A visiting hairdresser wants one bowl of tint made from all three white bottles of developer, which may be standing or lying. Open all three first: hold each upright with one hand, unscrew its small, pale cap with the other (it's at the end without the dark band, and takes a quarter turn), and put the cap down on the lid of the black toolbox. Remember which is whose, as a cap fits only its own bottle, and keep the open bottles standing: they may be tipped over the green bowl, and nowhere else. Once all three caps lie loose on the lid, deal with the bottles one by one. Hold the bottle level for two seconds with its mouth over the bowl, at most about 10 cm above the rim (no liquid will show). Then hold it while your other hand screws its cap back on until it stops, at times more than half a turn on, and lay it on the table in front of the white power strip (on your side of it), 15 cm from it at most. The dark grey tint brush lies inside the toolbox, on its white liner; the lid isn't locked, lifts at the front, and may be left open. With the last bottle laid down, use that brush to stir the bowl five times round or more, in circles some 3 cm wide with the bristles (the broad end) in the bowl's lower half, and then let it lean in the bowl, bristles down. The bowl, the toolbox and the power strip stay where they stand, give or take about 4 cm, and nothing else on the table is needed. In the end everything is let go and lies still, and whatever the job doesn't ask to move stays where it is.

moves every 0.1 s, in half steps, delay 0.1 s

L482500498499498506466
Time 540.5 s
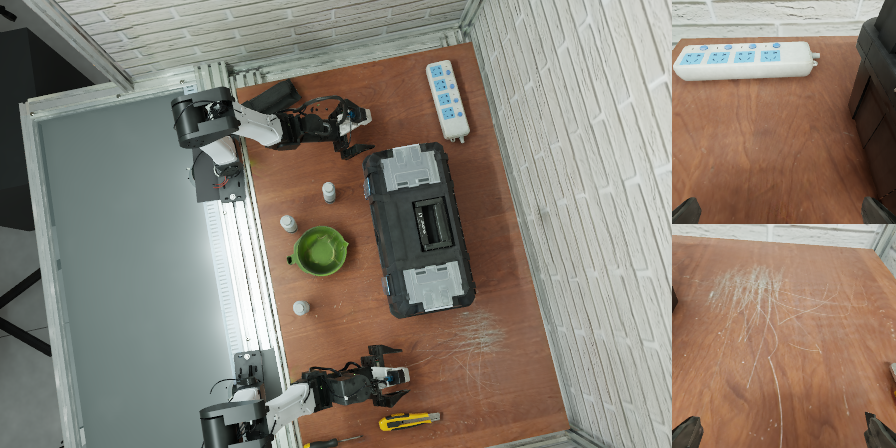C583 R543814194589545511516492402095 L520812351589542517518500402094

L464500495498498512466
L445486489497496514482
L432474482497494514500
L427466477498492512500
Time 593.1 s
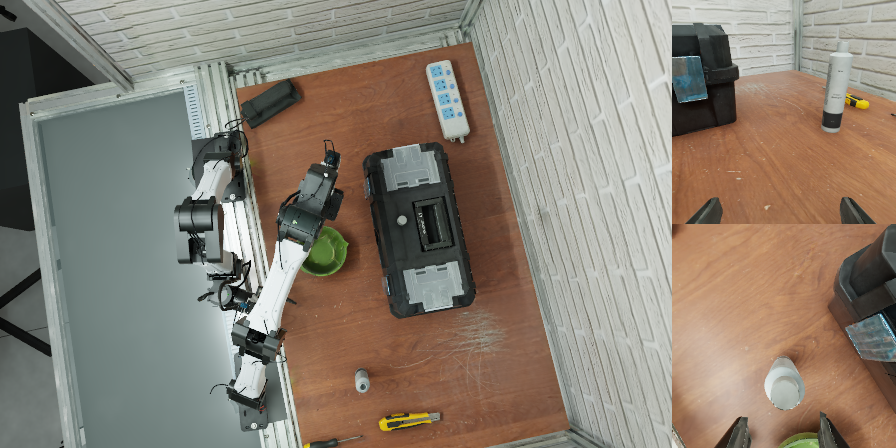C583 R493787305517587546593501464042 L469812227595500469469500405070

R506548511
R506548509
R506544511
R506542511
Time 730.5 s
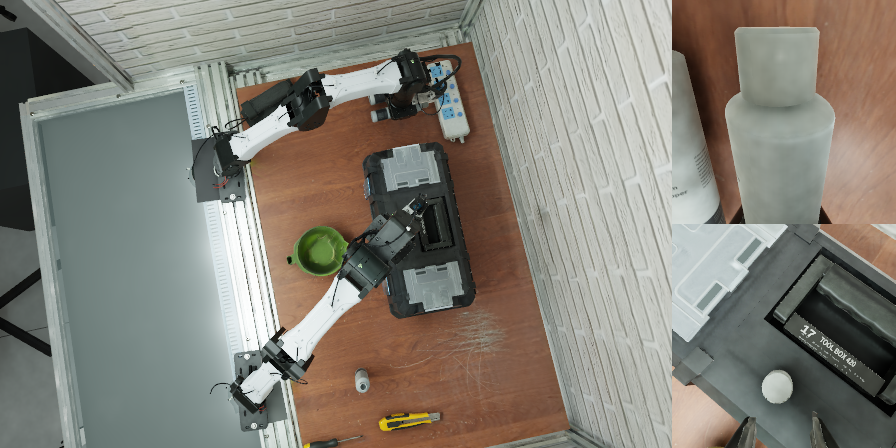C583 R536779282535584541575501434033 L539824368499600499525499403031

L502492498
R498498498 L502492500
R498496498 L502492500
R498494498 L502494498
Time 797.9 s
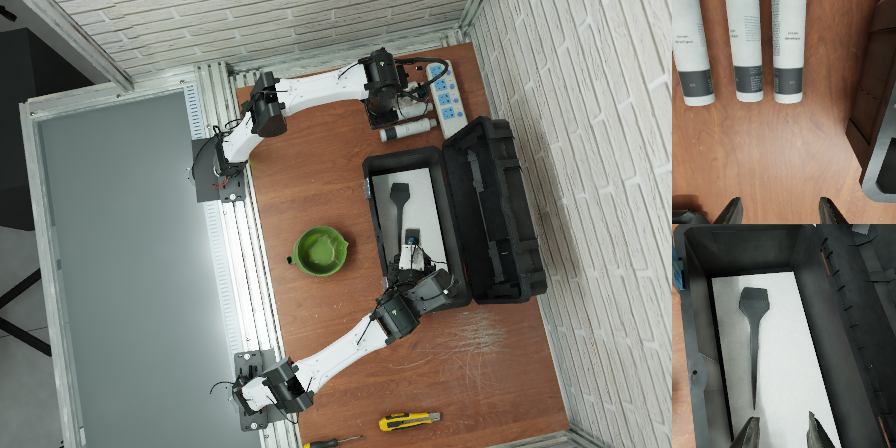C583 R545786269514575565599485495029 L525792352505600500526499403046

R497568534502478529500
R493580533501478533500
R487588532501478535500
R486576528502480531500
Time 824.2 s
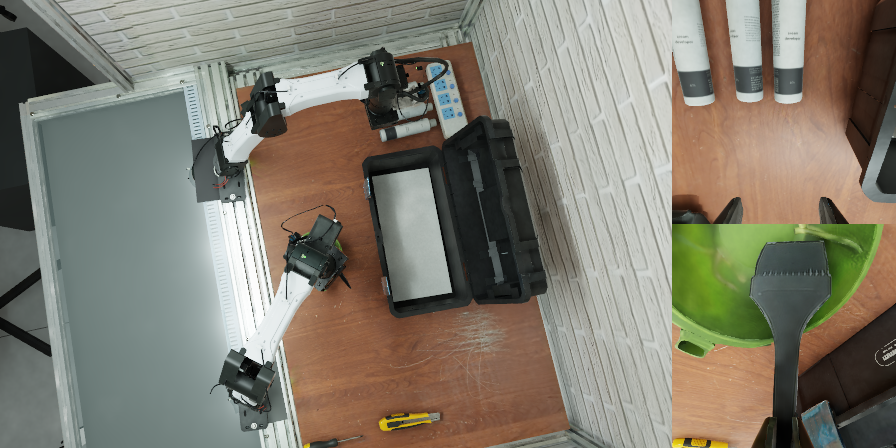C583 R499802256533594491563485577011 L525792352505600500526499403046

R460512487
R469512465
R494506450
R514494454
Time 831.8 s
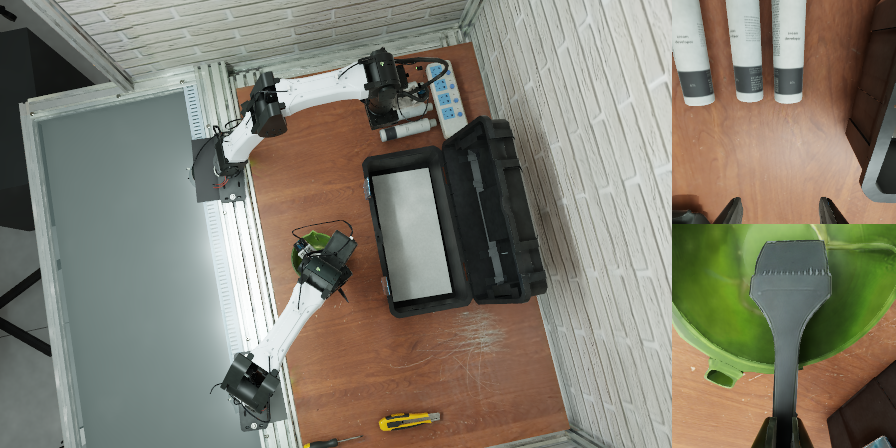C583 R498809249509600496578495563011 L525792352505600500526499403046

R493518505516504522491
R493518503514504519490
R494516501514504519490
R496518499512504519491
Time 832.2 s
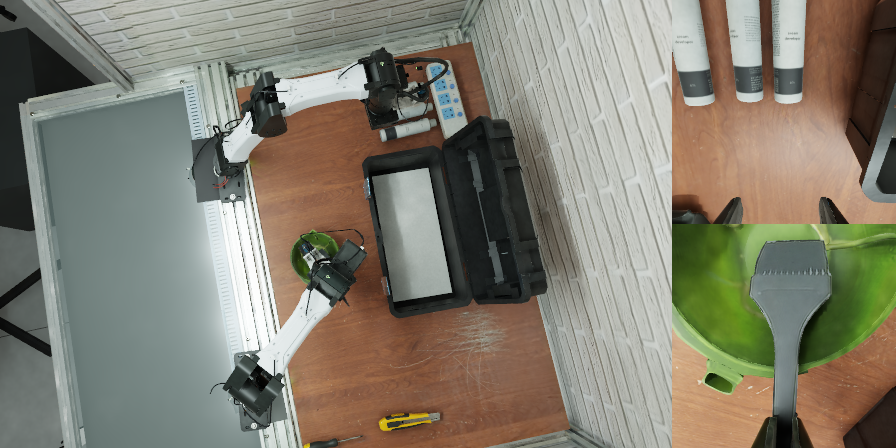C583 R498811248501600501581498559011 L525792352505600500526499403046

R496516499511502517491
R495512503510500512491
R495510505506498509490
R494508507505496507491
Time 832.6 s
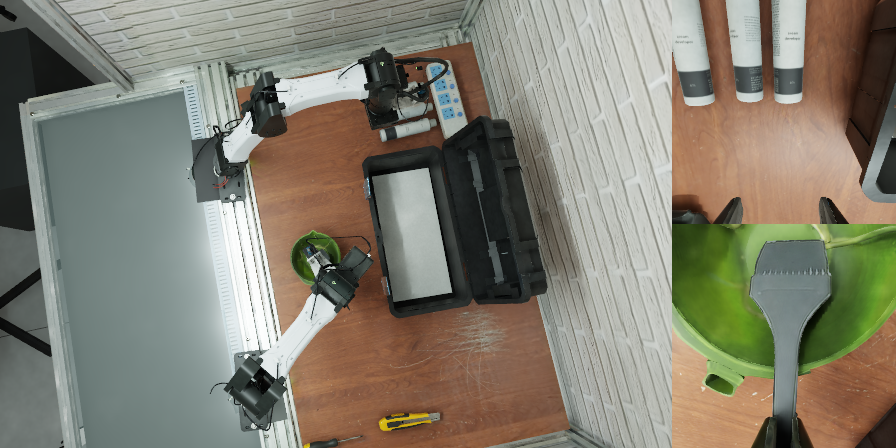C583 R498812247497600504582500557011 L525792352505600500526499403046

R494508507505496507491
R494508507505496507491
R494506507505496507491
R497506505503498505491
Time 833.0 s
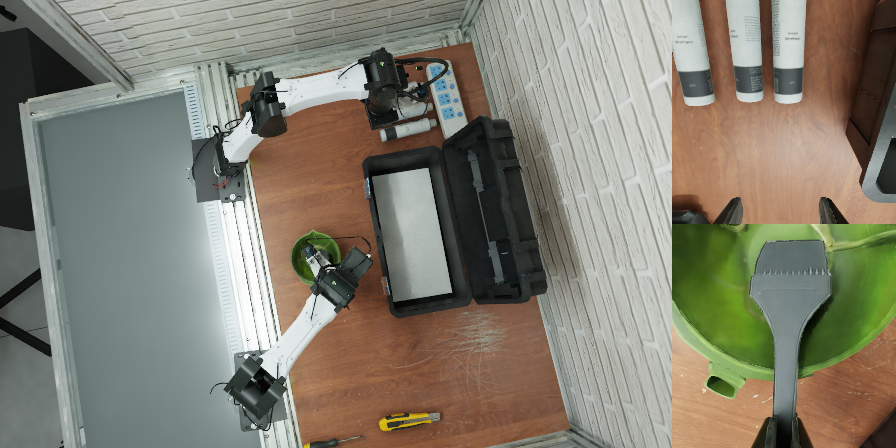C583 R497812247496600505582500558011 L525792352505600500526499403046

R499506504
R502506502
R502506502
R500504500
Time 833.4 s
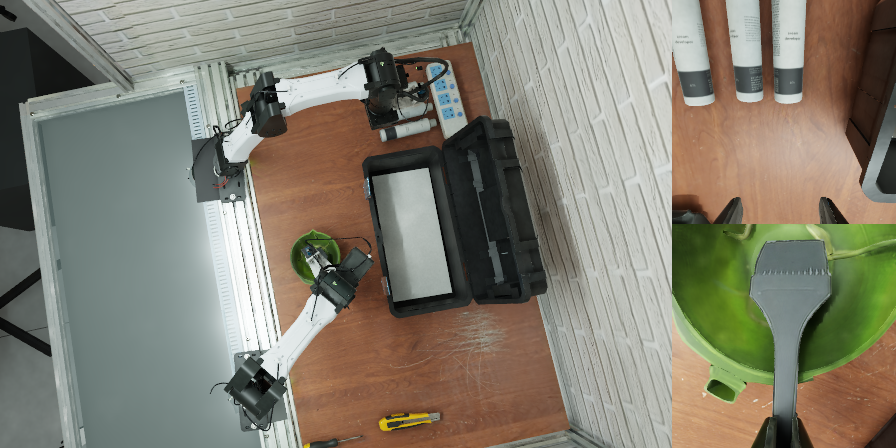C583 R497812248495600507581500558011 L525792352505600500526499403046

R500504500
R500504500
hold
hold
hold
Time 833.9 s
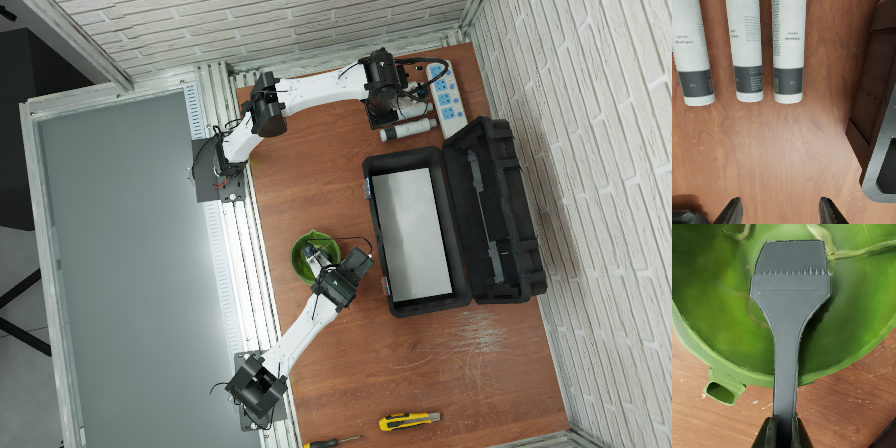C583 R497813248494600506581501558011 L525792352505600500526499403046

hold
R500500500500500500526
R500500500500500500526
R500500500500500500520
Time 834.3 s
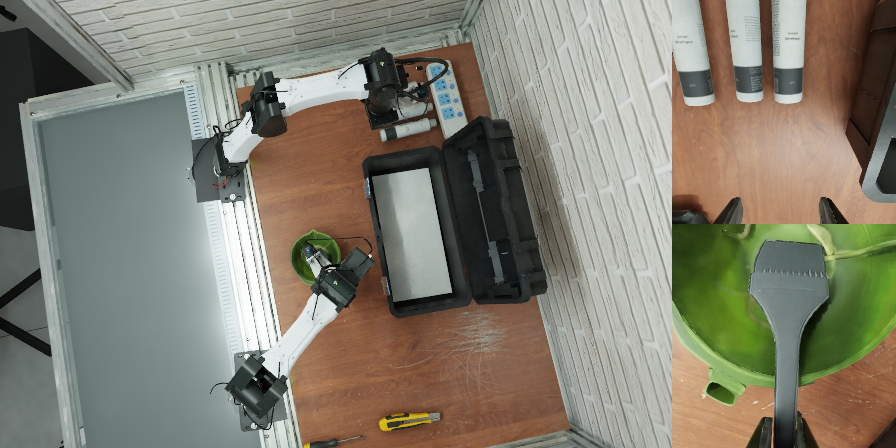C583 R497813248494600506581501558035 L525792352505600500526499403046

hold
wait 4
R497486495498500502500
R492472490495500503500
R492442490495500505500
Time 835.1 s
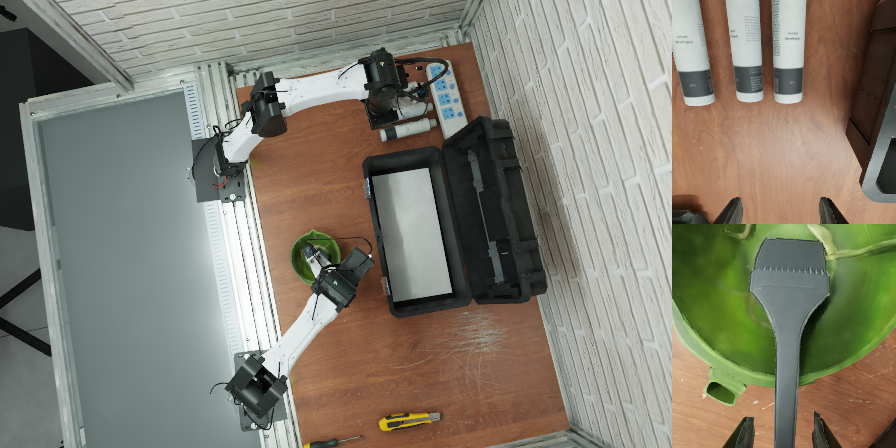C583 R497813247494600505581502558035 L525792352505600500526499403046

R492418490
R495404493
R492406490
R492416490498500502500
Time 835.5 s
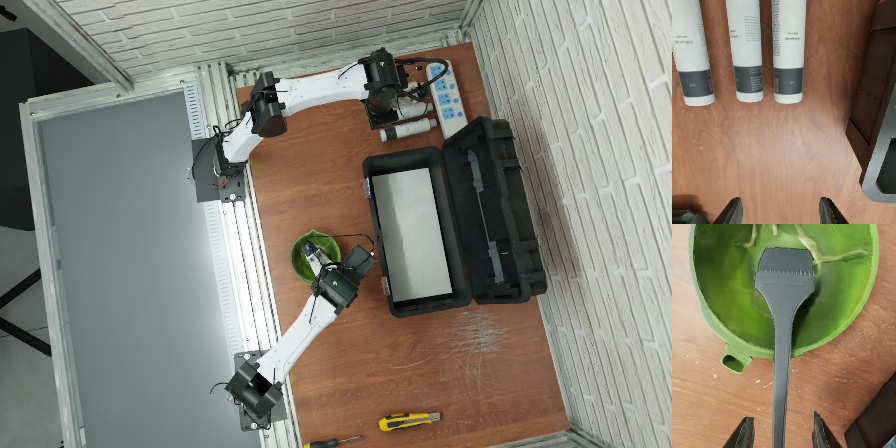C583 R498799249495600507581500558035 L525792352505600500526499403046

R493432492498500502500
R492462490
R492480490
R492494490
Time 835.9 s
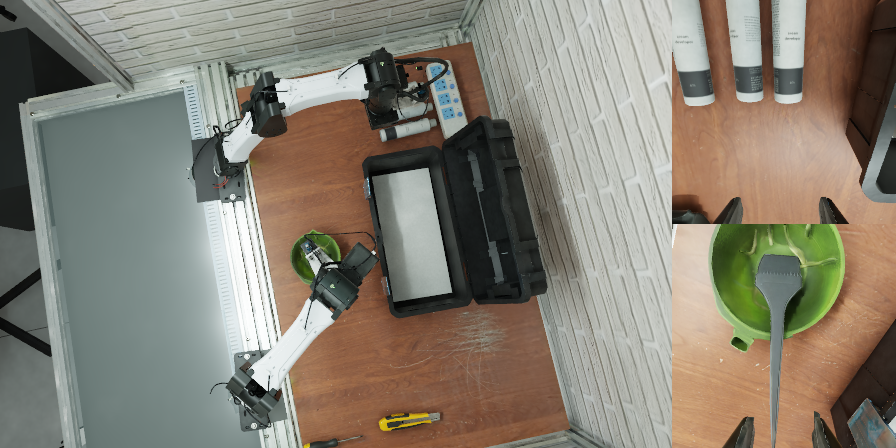C583 R498791249495600508581499558035 L525792352505600500526499403046

R493496492
R496494497
R496494497
R498494500
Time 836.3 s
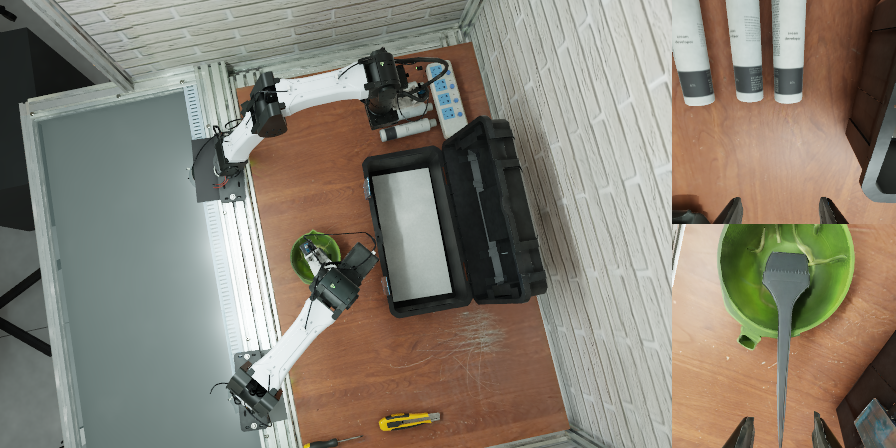C583 R497791248494600506581501558035 L525792352505600500526499403046

R500494500
R500496500
hold
hold
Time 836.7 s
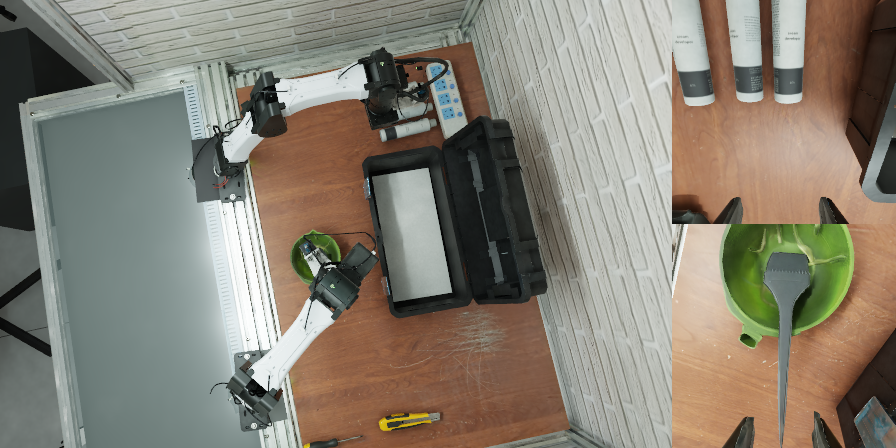C583 R497790248494600506581501558035 L525792352505600500526499403046

hold
hold
hold
hold
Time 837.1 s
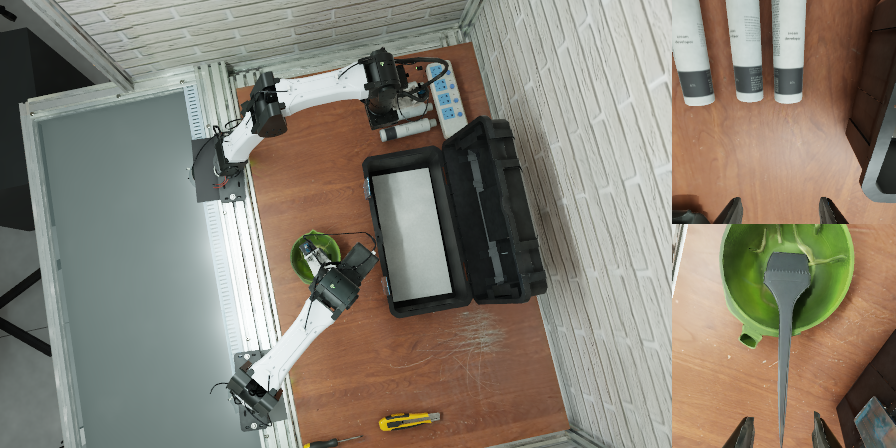C583 R497790248494600506581501558035 L525792352505600500526499403046

hold
hold
hold
hold
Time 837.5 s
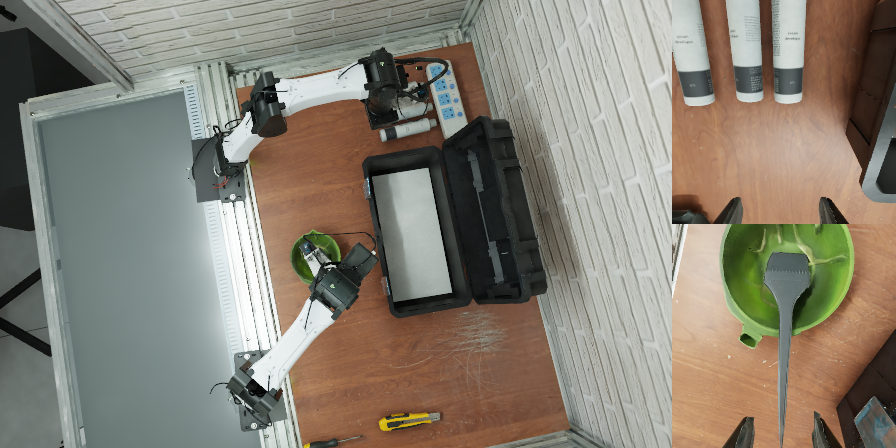C583 R497790248494600506581501558035 L525792352505600500526499403046

hold
hold
hold
hold
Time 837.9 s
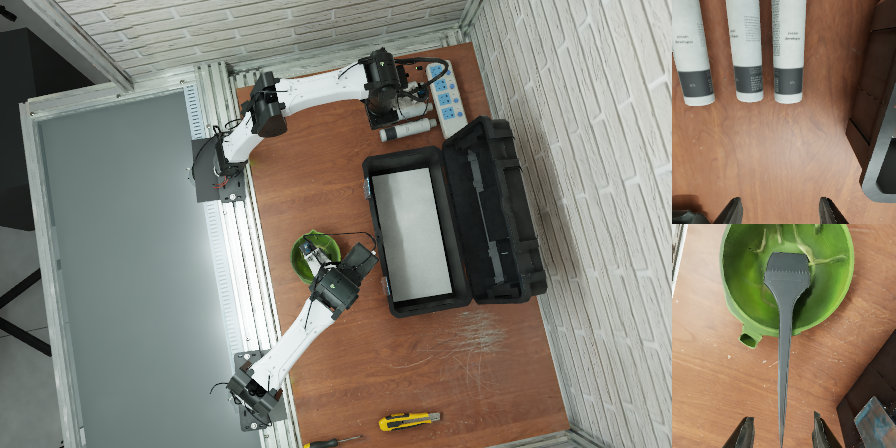C583 R497790248494600506581501558035 L525792352505600500526499403046

done
